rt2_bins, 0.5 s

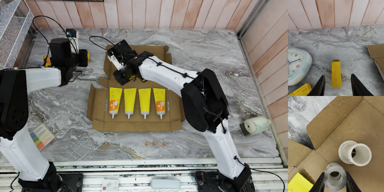R 433 80 39, 37 33 -87, 66 -75 0, 34. L 533 265 84, 86 -6 -50, -7 -100 0, 43. Camera -5 8 702, 45 -3 -89, -2 -100 3

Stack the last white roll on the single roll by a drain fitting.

0 128 129 128 128 128 128 176 128 128 128 128 128 127 134
